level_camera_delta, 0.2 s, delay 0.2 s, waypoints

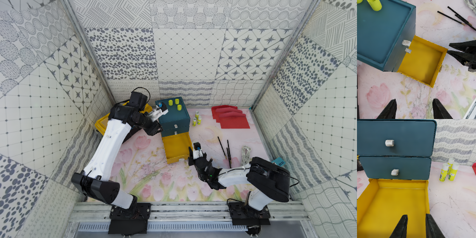R 82 763 404, -28 23 93, 96 1 29, 20. L -99 587 429, 45 82 35, 62 -1 -79, 42. Camera 901, 0 77 63, 100 0 0

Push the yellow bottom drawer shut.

R480530460499508500499 L499501499500501499501
